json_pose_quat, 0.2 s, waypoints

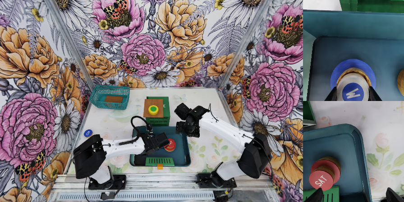R 228 -148 146, 13 -1 -99, -21 -98 -2, 82. L 204 67 80, 52 3 -85, 2 -100 -2, 41. Camera -133 47 886, 64 1 -77, -1 -100 -2
{"right": {"position": [0.228, -0.148, 0.146], "rotation": [0.004, -0.992, 0.105, -0.065], "gripper": 0.082}, "left": {"position": [0.204, 0.067, 0.080], "rotation": [0.014, -0.962, -0.009, -0.273], "gripper": 0.041}}

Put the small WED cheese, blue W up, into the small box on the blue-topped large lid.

{"left": {"position": [0.205, 0.066, 0.077], "rotation": [0.012, -0.963, -0.008, -0.269], "gripper": 0.030}}
